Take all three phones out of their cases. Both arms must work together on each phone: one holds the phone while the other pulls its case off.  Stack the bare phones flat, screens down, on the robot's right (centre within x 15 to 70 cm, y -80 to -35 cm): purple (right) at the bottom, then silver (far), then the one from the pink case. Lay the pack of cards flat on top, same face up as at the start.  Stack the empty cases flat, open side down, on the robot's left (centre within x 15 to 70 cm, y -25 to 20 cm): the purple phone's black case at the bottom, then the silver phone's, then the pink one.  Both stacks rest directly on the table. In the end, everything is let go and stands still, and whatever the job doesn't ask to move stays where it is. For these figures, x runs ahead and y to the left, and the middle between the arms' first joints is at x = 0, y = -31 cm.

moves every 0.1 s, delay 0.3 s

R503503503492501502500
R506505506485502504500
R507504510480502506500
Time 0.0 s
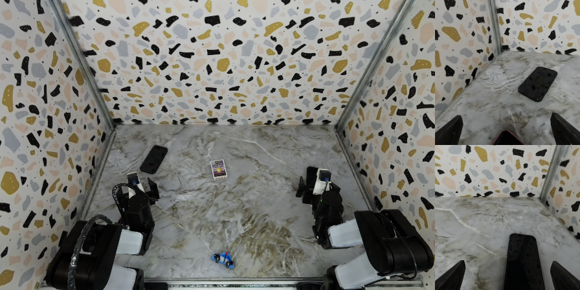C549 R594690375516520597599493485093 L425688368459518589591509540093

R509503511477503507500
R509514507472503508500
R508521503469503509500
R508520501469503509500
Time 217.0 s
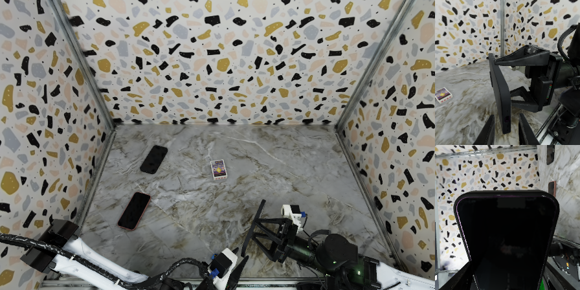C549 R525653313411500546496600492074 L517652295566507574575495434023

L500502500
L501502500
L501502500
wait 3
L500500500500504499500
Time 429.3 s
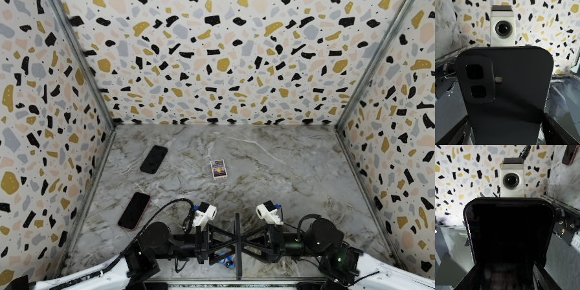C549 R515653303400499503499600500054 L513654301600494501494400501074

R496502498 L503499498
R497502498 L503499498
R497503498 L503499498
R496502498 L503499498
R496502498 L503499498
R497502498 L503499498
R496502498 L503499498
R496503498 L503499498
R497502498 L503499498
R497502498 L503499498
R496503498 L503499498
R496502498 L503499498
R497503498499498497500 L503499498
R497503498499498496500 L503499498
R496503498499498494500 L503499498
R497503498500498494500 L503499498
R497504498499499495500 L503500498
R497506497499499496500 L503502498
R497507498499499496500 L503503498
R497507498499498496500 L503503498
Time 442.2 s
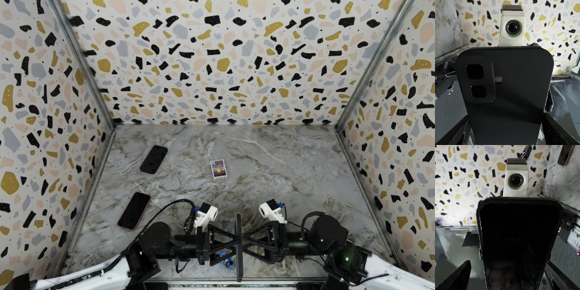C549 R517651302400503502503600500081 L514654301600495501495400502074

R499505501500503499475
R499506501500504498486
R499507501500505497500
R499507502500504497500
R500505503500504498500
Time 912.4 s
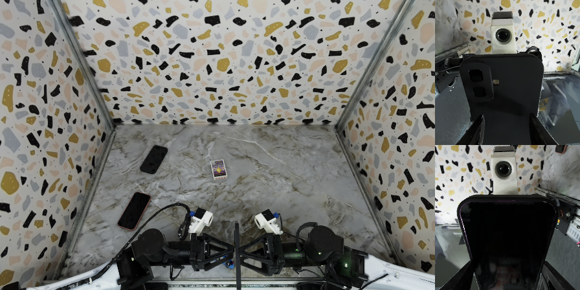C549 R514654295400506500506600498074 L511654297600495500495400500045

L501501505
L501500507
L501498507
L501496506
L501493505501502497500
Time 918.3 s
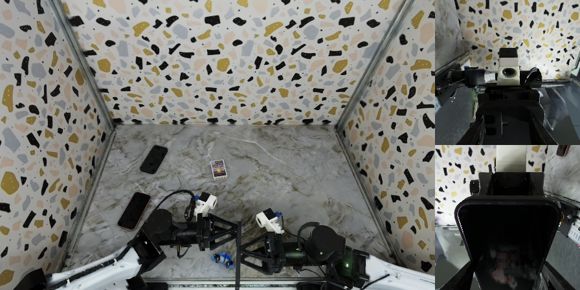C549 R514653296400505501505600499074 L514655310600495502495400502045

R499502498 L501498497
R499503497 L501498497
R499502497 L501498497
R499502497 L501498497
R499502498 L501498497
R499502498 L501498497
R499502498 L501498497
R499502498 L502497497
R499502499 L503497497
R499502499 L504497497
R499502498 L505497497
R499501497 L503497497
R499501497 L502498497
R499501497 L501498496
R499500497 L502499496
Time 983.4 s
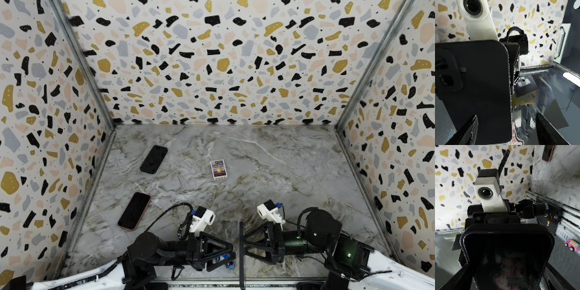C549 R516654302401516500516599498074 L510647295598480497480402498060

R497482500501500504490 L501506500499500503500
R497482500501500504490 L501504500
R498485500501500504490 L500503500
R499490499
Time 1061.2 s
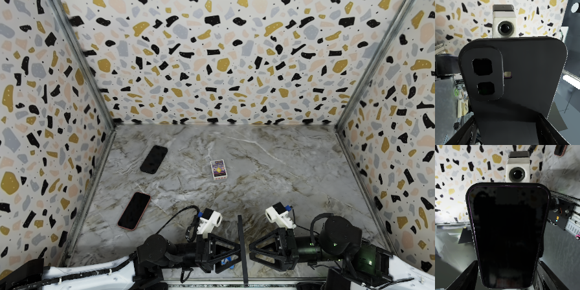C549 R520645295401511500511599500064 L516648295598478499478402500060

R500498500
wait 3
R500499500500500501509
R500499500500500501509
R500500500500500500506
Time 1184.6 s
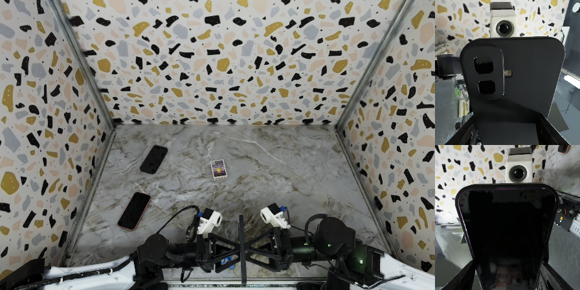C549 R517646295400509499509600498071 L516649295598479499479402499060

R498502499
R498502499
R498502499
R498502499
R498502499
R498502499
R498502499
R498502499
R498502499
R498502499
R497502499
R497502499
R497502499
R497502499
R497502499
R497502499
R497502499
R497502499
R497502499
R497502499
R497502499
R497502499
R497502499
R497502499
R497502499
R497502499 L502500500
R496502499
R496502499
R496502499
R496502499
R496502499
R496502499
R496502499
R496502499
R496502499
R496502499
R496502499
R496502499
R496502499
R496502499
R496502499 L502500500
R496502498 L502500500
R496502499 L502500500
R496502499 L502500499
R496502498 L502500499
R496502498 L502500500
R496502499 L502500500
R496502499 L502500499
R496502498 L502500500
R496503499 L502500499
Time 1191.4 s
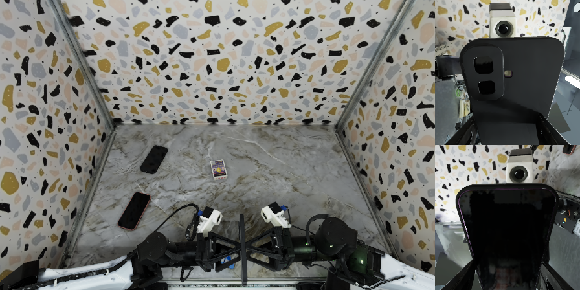C549 R517644295400506499506600499071 L516647295598480499480402499060

R496507499499499497500 L501506499
R496507499499498497500 L501506500
R496507499499499497500 L501506500499501505500
R496507499499499497500 L500506500499501507500
R496507499499499497500 L500506499499501506500
R496509499498498496500 L501508498499501506500
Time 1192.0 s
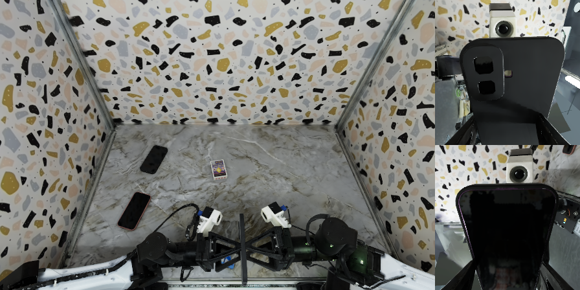C549 R517644295400506499506600499071 L516647295598480499480402499060

R496511499498498495500 L501510499499502505500
R496511499498499495500 L501510499499501504500
R496511500498499495500 L501510499499501504500
R496511500498499495500 L501510499499502504500
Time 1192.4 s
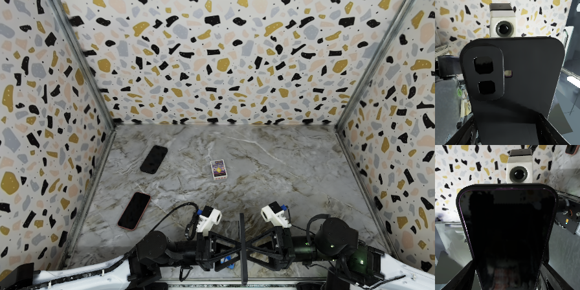C549 R517643295400504499504600500071 L516646295598482499482402498060

R496511499498498495500 L501510500499501504500
R496511499498499495500 L501510499498501504500
R496511499498499495500 L501510498498502504500
R496511499498499495500 L501510499498501504500
R496511499498498495500 L501510500498501504500
R496511499498498495500 L501510499498501504500
R496511499498498495500 L501510500498501504500
R496511500498499495500 L502510500498501504500
R495511500498499495500 L502510500499501504500
R495511500498499495500 L502510499498501504500
R495511499498499495500 L502510500498501504500
R496511499498498495500 L502510500499501504500
R496511499498498495500 L502510500499501504500
R496511499498498495500 L502510500498501504500
R495511500498499495500 L502510500498501504500
R495511500498499495500 L502510500498501504500
R496511500498499495500 L502510500498501504500
R496511499498499495500 L502510500498501504500
R496511499498498495500 L502510500498501504500
R496511499498498495500 L502510500498501504500
R496511499498498495500 L502510500498501504500
R496511500498499495500 L502510500498501504500
R496511500498499495500 L502510500498501504500
R496511500498499495500 L502510500498501504500
R496511500498499495500 L502510500498501504500
R496511499498499495500 L502510500498501504500
R496511499498498495500 L502510500499501504500
R496511499498498495500 L502510500498501504500
R496511499498498495500 L502510500498501504500
R496511500498499495500 L502510500498501504500
R496511500498499495500 L502510500498501504500
R496511500498499495500 L502510500498501504500
R496511499498499495500 L502510500498501504500
R496511499498499495500 L502510500498501504500
R496511499498498495500 L502510500498501504500
R496511499498498495500 L502510500498501504500
R496511499498498495500 L502510500498501504500
R496511500498499495500 L502510500498501504500
R496511500498499495500 L502510500498501504500
R496511500498499495500 L502510500498501504500
R496511499498499495500 L502510500498501504505
R496511499498499495500 L502510500498501504505
R496512499498498495500 L502510500498501504500
R496511499498498495500 L502511500498501504500
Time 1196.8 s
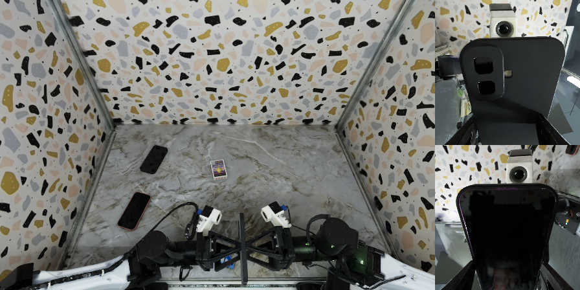C549 R517643295400504499504600500071 L516646295598482499482402498061

R496510499498498496500 L502511500498501504500
R495510500498499496500 L502511500498501504500
R495510500498499496500 L502511500498501504500
R496510500498499496500 L502511500498501504500
R496510499498498496500 L502511500498501504500
R496510499498498496500 L502511500498501504500
R496510499498498496500 L502511500498501504500
R495510500498499496500 L502511500498501504500
R495510500498499496500 L502511500498501504500
R496510500498499496500 L502511500498501504500
R496510499498498496500 L502511500498501504500
R496510499498498496500 L502511500498501504500
R495510499498499496500 L502511500498501504500
R495510500498499496500 L502511500498501504500
R496510500498499496500 L502511500498501504500
R496510499498498496500 L502511500498501504500
R496510499498498496500 L502511500498501504500
R496510499498498496500 L502511500498501504500
R496510500498499496500 L502511500498501504500
R496510500498499496500 L502511500498501504500
R496510500498499496500 L502511500498501504500
R496510500498499496500 L502511500498501504500
R496510499498498496500 L502511500498501504500
R496510499498498496500 L502511500498501504500
R496510500498499496500 L502511500498501504500
R495510500498499495500 L502511500498501504500
R495511500498499495500 L502511500498501504500
R496510499498498496500 L502511500498501504500
R496510499498498496500 L502511500498501504500
R496510499498498496500 L502511500498501504500
R496510500498499496500 L502511500498501504500
R496510500498499496500 L502511500498501504500
R496510500498499496500 L502511500498501504500
R496510500498499496500 L502511500498501506500
R496510499498498496500 L501511500498501507500
R496510499498498496500 L501511500498501507500
R496511499498499495500 L501512499498501507500
R496512500498499495500 L502513499498502506500
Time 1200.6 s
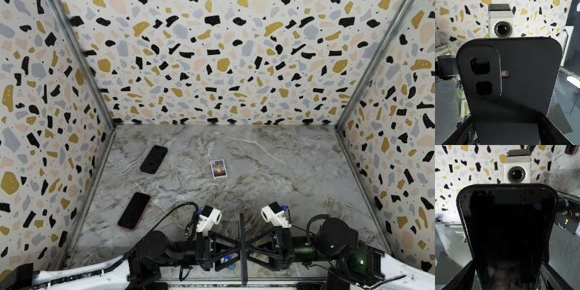C549 R517643295400505500505600500071 L516645295598482499482402498064

R496512500498499495500 L502513499498502506500
R496512499498498495500 L502513499499501505500
R496512499498498495500 L502513498499502505500
R496512499498498495500 L502513499498502505500
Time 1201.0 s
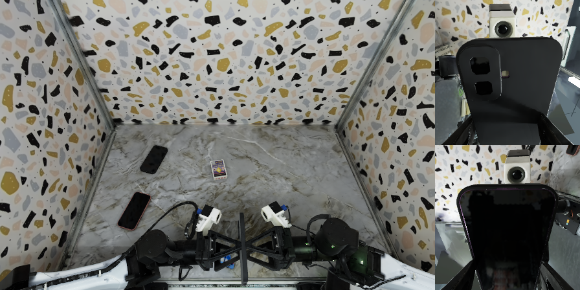C549 R517643295400504500504600500071 L516645295599484499484401498064

R496512500498499495500 L502513500498501505500
R496512500498499495500 L502513499498502505500
R496513500498499495500 L502513499498502505500
R496512499498498495500 L502513499498502505500
R496512499498498495500 L502513498498502505500
R496512499498498495500 L502513499498502505500
R496512500498499495500 L501513499498502507500
R496512500498499495500 L501513499498502508500
R496512500498499495500 L501513498498502508500
R496513499497498494500 L502514498498502507500
R496514499497498494500 L502515498498502507500
R496514499497498494500 L502515499498502506500
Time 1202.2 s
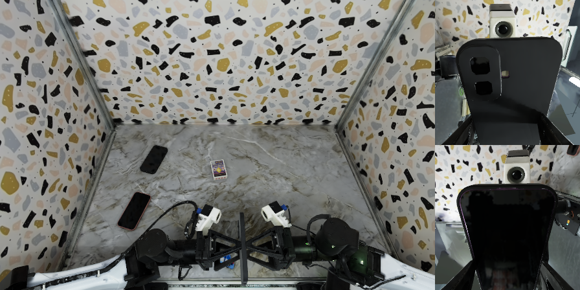C549 R517642296400503500503600500071 L516645295599485499485401498064

R496514499497498494500 L502515499498501506500
R496514499497498494500 L502515498498502506500
R496514499497498494500 L502515499498502506500
R496514499497498494500 L502515500498501506500
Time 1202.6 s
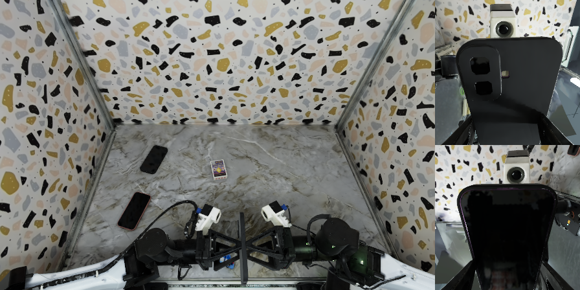C549 R517642296400503500503600500071 L516644295599486499486401498064

R496514499497498494500 L502515499498502506500
R496514499497498494500 L502515498498502506500
R496514499497498494500 L502515499498502506500
R496514499497498494500 L502515498498502506500
R496514499497498494500 L502515498498502506500
R496514499497498494500 L501515498498502507500
R496514499497498494500 L501515499498501509500
R496514499497498494500 L501515499498501509500
R496514499497498494500 L502516498499502508500
R496515499497498494500 L502516499499502507500
R496515499497498493500 L502516499498502506500
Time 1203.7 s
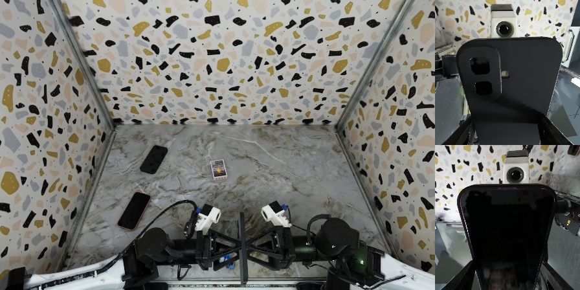C549 R517642295400503500503600500071 L515644295599487500487401498064

R496515499497498493500 L502516498498502506500
R496515499497499493500 L502516498498502506500
R496515499497498494500 L502516498498502506500
R496515499497498494500 L502516499498502506500
R496515499497498493500 L502516499498502506500
R496515499497498494500 L502516499498502506500
R496515499497498494500 L502516498498502506500
R496515499497498494500 L502516498498502506500
R496515499497498494500 L502516498498502506500
R496515499497498494500 L502516499498502506500
R496515499497498494500 L501516499498502506500
R496515499497498494500 L501516499498502506500
R496515499497498494500 L502516498498502506500
R496515499497498493500 L502516498498502506500
R496515499497498494500 L502516498498502506500
R496515499497498494500 L501516499498502506500
R496515499497498494500 L501516499498502506500
R496515499497498494500 L502516498498502506500
R496515499497498494500 L502516498498502506500
R496515499497498494500 L502516498498502506500
R496515499497498494500 L501516499498502506500
R496515499497498494500 L501516499498502506500
R496515499497498494500 L502516498498502506500
R496515499497498494500 L502516498498502506500
R496515499497498494500 L502516498498502506500
R496515499497498494500 L501516499498502506500
R496515499497498494500 L501516499498502506500
R496515499497498494500 L502516498498502506500
R496515499497498494500 L502516498498502506500
R496515499497498494500 L502516498498502506500
R496515499497498494500 L501516499498502506500
R496515499497498494500 L501516499498502506500
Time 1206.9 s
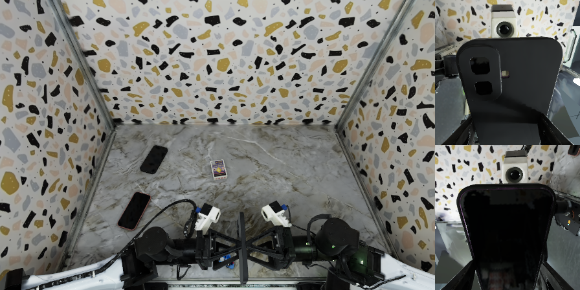C549 R517642295400503500503600500071 L515644295599488500488401497064

R496515499497498494500 L502516498498502506500
R496515499497498494500 L502516498498502506500
R496515499497498494500 L502516498498502506500
R496515499497498494500 L501516499498502506500
R496515499497498494500 L501516499498502506500
R496515499497498494500 L502516498498502506500
R496515499497498494500 L502516498498502506500
R496515499497498494500 L502516498498502506500
R496515499497498494500 L502516499498502506500
R496515499497498494500 L502516499498502506500
R496515499497498494500 L502516498498502506506
R496515499497498494500 L502516498498502506506
R496514499497498494500 L502517498498502506500
R496513499498498494500 L502517499498502506500
R496513499498498495500 L502516499498502506500
R496512499498498495500 L502516499498502506500
R496512499498498495500 L502516498498502506500
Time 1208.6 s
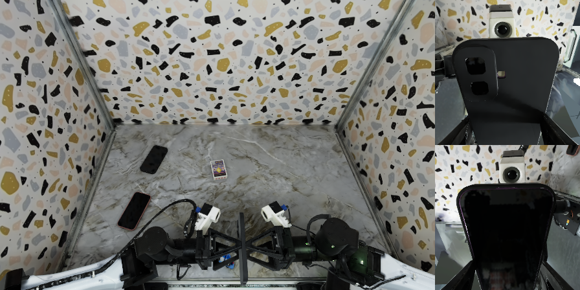C549 R517643295400504500504600500071 L515644295599488500488401497070

R496512499498498495500 L502516498498502506500
R496513499498498495500 L502516498498502506500
R496513499498498495500 L502516499498502506500
R496512499498498495500 L502516499498502506500
R496512499498498495500 L502516498498502506500
R496512499498498495500 L502516498498502506500
R496512499498498495500 L502516498498502506500
R496512499498498495500 L501516499498502506500
R496512499498498495500 L502516499498502506500
R496512499498498495500 L502516498498502506500
R496512499498498495500 L502516498498502506500
R496513499498498495500 L502516498498502506500
R496512499498498495500 L502517499498502506494
R496512499498498495500 L502518499498502506494
R496512499498498495500 L502518498498502506494
R496513499498498495500 L503518498498502506500
R496513499498498495500 L503518498498502506500
R496513499498498494500 L502518499498501506500
R496513499497498494500 L502518499498501505506
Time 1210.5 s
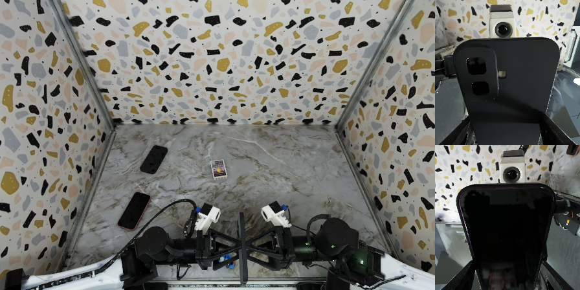C549 R517643295400504500504600500071 L515644295599489500489401497068

R496513499497498494500 L502518499498501506500
R496513499497498494500 L502518499498501506500
R496513499498498494500 L502518499498501505500
R496513499498498494500 L502518499498501505500
R496513499497498494500 L502518499498501506500
R496513499497498494500 L502518499498501506500
R496513499498498494500 L502518499498501506500
R496513499498498494500 L502518499497501505500
R496513499498498494500 L503519499497501506490
R496513499497498494500 L503521499497501506490
R496514499497498494500 L503521499498502505492
R496516500497498494500 L503521499497502506495
R496516499497498494500 L503520499498502505495
R496516499497498494500 L502519499498502505500
R496516499497498494500 L502519499498502505506
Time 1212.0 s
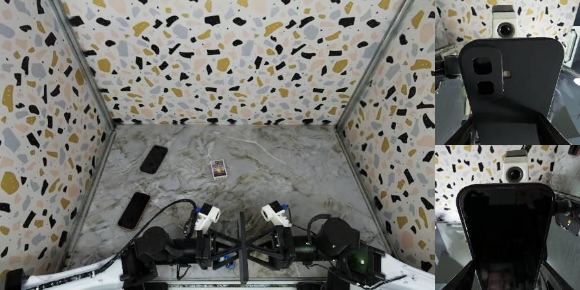C549 R517642295400503500503600500071 L515644295599489500489401497061

R496516500497498493500 L502518498498502505500
R496516499497498494500 L502519498498502505500
R496516499497498494500 L502519498498502505500
R496516500497498493500 L502519499498502505500
R496516499497498494500 L502519499498502505500
R496516499497498494500 L502519499498502505500
R496516499497498494500 L502519498498502505500
R496516499497498494500 L502519498498502505500
R496516499497498494500 L503519498498502503500
R496516500497498493500 L503518499498502502500
R496516499497498493500 L503518499498502502500
R496517499497498493500 L502518498498502502500
R496519499497498493500 L501520498497502503500
R496520499497498492500 L501521498497502503500
R496520499497498492500 L501522498497502504500
R496520499497498492500 L502523498497502504500
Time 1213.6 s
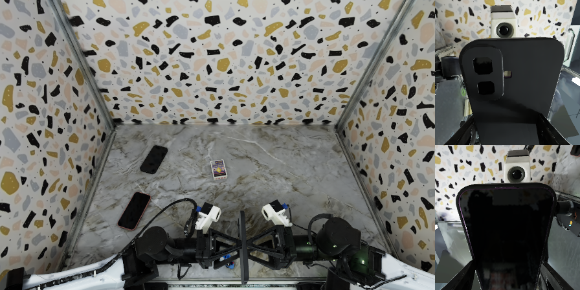C549 R517641296400502500502600501071 L516643296599487500487401496061

R496521499496498492500 L502523498497502505500
R496521499496498492500 L502523498497502505500
R496521499496498492500 L501523498497502505500
R496521499496498492500 L502524498497502505500
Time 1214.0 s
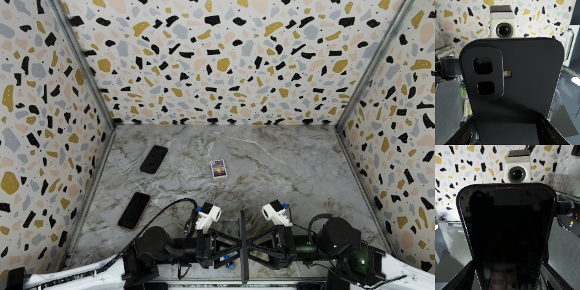C549 R517640296400501500501600501071 L516643296599486500486401496061

R496521499496498492500 L502524498497502505500
R496521499496498492500 L502524498496502505500
R496521499496498492500 L501524498497502505500
R496521499496498492500 L500500500500500500500
R496521499496498492500 L500500500
R496521499496498492500
R496521499496498492500
R496522499496498492500 L501501500500500499500
R496522499496498492500 L501500500500500497500
R496522499496498492500
R496522499496498492500
R496522499496498491500
R496522499496498491500
R496522499496498491500
R496522499496498491500
R496522499496498491500
R496522499496498491500
R496522499496498491500
R496523499496498491500
R496522499496498491500
R496522499496498491500
R496522499496498491500
R496522499496498491500 L501501500500500497500
R496522499496498491500 L501501500500500495500
R496523499496498491500 L501501500500500495500
R495523499496498491500 L500500499500500495500
R495524498496498491500 L499500499500500495500
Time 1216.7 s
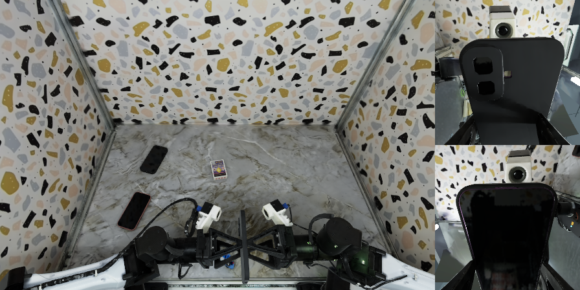C549 R517640296400501500501600501071 L516643296599485500485401496061

R494524498496497491500 L499502499499500496500
R494524498496497491500 L499502499499500496500
R494524498496497491500 L499502499500500496500
R494524498496497491500 L499502499500500496500
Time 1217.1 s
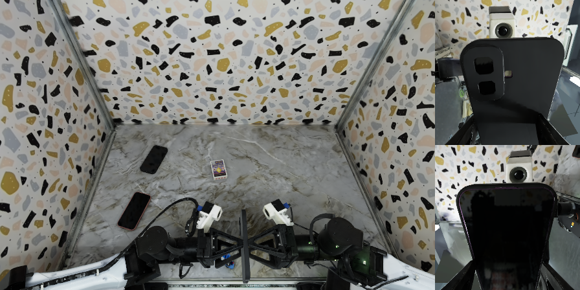C549 R517640296400501501501600502071 L516642296599485500485401496060

R494524498496497491500 L499502499499500496500
R494524498496497491500 L499502499499500496500
R494524498496497491500 L499502499499500496500
R494524498496497491500 L499502499500500496500
R494524498496497491500 L499502499499500496500
R494524498496497491500 L499502499499500496500
R494524498496497491500 L500501499500500495500
R494524498496497491500 L500501499500501493500
R494524498496497491500 L500501499500501493500
R494524498496497491500 L498498498500500493500
R494523498496497491500 L498497498500500494500
R493523498496497492500 L498497498500500494500
R493523498496497492500 L499499499500500495500
R493523498496497492500 L499499499500500495500
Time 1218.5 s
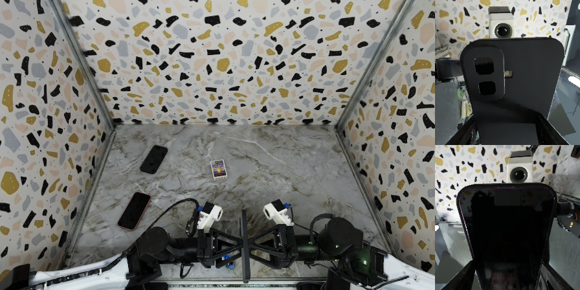C549 R518640296400501501501600501071 L517643296599483500483402496060

R493523498496497492500 L498499498500500495500
R493523498496497492500 L498499498500500495500
R493523498496497492500 L498499498500500495500
R493523498496497492500 L499500499500500495500
R493523498496497492500 L499500499500500495500
R493523498496497492500 L499499499500500495500
R493523498496497492500 L498499498500500495500
R493523498496497492500 L498500498500500495500
R493523498496497492500 L499502499500500496500
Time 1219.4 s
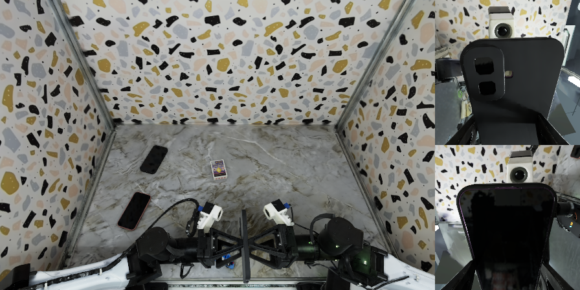C549 R518640296400501501501600501071 L517643296599483500483402496060

R493523498496497492500 L499503499500500496500
R493523498496497492500 L499504499500500497500
R493523498496497492500 L499504498500500496500
R493523498496497492500 L499504498500500497500
R493523498496497492500 L499504499500500497500
R493522498497497492500 L499504499500500497500
R493522498497497492500 L499504499500500497500
R493522498496497492500 L499504499500500497500
R493522498496497492500 L499504499500500497500
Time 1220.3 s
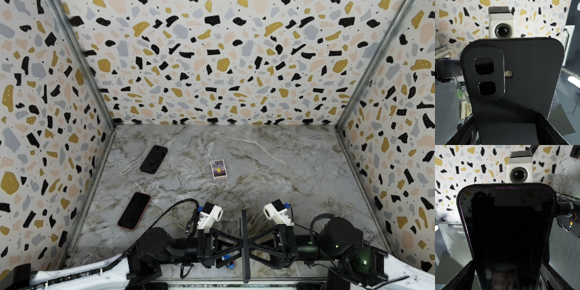C549 R518640296400502501502600501071 L517643296598483500483402496060

R493522498497497492500 L499504499500500497500
R493522498497497492500 L499504499500500497500
R493522498496497492500 L499504499500500497500
R493522498496497492500 L499504499500500497500
R493522498497497492500 L499504499500500497500
R493522498497497492500 L499504499500500497500
R493522498497497492500 L499505499
R493522498497497492500 L499506499
R493522498496497492500 L499508499
R493522498496497492500 L499509499500500498500
R493522498496497492500 L499508499
R493521498497497493500 L499507499
R493521498497497493500 L499508499
R493521498496497493500 L499508498
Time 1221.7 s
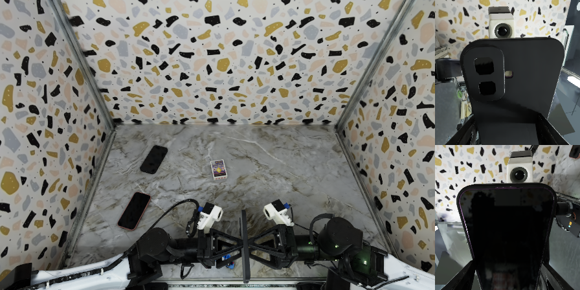C549 R518640296400502501502600501071 L517643296598482500482402496060

R493521498496497493500 L499508499
R493521497497497493500 L499508499
R493521498497497493500 L499507498
R493521498496497493500 L499508499
R493521497496497493500 L499508499
R493521498496497493500 L499508498
R493521498497497493500 L499508498
R493521498497497493500 L499507499
R493521497497497493500 L499508499
R493521498496497493500 L499509498
R493521498496497493500 L499510498500500499500
R493521498497497493500 L499511499
R493521497497497493500 L499512499500500500500
R493521497496497493500 L499512499
R493521498497497493500 L499512498
R493521498497497493500 L499512498
R493521497496497493500 L499512499
R493521497497497493500 L499512499
R493521498497497493500 L499512498
R493521498497497493500 L499512499
R493521498496497493500 L499512499
R493521497497497493500 L499512499
R493521497497497493500 L499512498
R493521498496497493500 L499512498
R493521498496497493500 L499512499
R493521497497497493500 L499512499
R493521498497497493500 L499513499
R493521498497497493500 L499515499
R493521498496497493500 L499516499500500501500
R493521498496497493500 L499517499
R493520497496497493500 L499517498
R493520497496497493500 L499517498
R493519498497497493500 L499517498
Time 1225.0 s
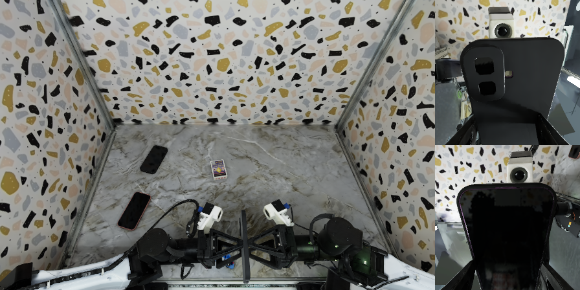C549 R518641296400502501503600501071 L517643296598482500482402496060

R494511498498497497500 L500522498499501505500
R496495499501498502500 L504536499496502511500
R499474498505498510500 L505538499496502512500
R500472498505499511500 L504535498496502511500
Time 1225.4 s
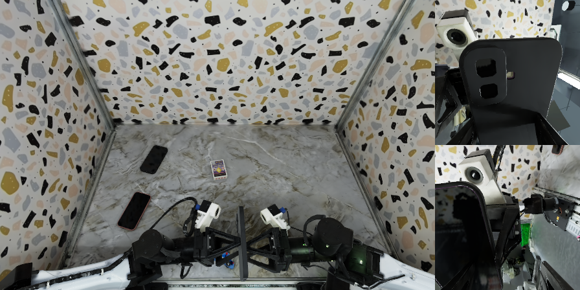C549 R516651296401515500515599495071 L515638296596473501473404492058

R500471498505499511500 L503534499496502511500
R499471499505499511500 L503533499496502510500
R498470501505500511500 L503528500497501509500
R498469501506500512500 L503523500497501508500
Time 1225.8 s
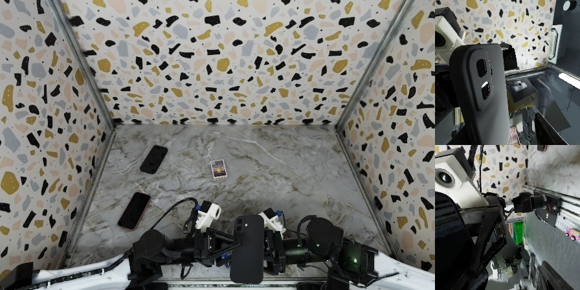C549 R516655296402520498520598492071 L516639296597475500475403493058

R498469502506500512500 L503516500498501506500
R498470502505500512500 L502509501498501504500
R498474501505500510500 L502506500
R499479500504500507500 L501503500
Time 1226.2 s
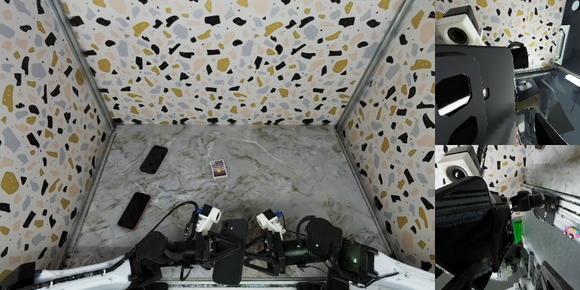C549 R516655295402520497521598492071 L516645296598480500480402495058

R499486501502500505500
R500493502
R500493501
R500493500
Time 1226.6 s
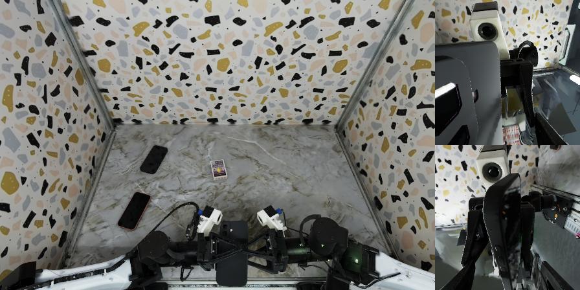C549 R515650295401513497513599496071 L516647295599483499483402496058

R500494500
R500494500
R500494500
R500495500
R500495500
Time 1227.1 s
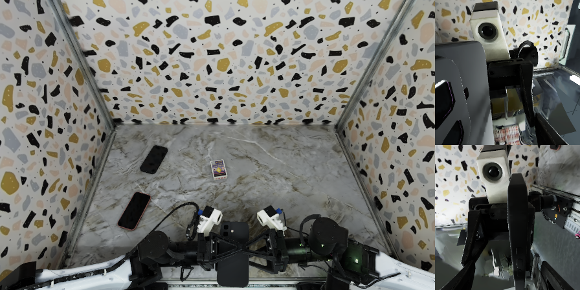C549 R515649295401513497513599496071 L516647295598483499483402496058

R500496500
R500496500
R500496500
R500496500
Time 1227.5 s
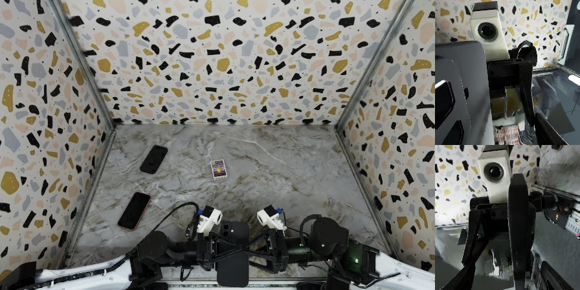C549 R515649295401512497512599496071 L516646295598482499482402496058

R500496500
R500497500
R500497500
R500497500
R500497500
R500497500
R500498500
R500500500
R500502500 L500502501
R501504500 L500503501
R502504500 L500503501
R503506500 L501503500
R504509500 L500503499
R504517501498500494500 L500500499501500500514
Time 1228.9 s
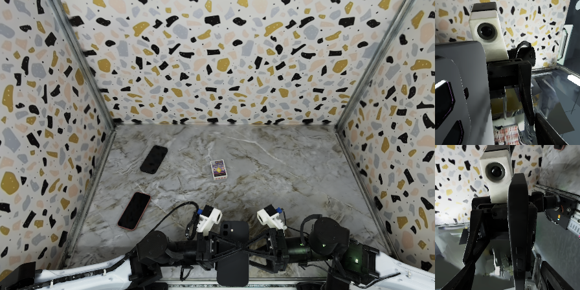C549 R515648295401510497510599497071 L516646295598481499481402496058

R505518501498501494500
R506517501498501494500 L501503499500500501494
R509516500499501494500 L501504499500500502487
R509520501498500493500 L501502499500500501492
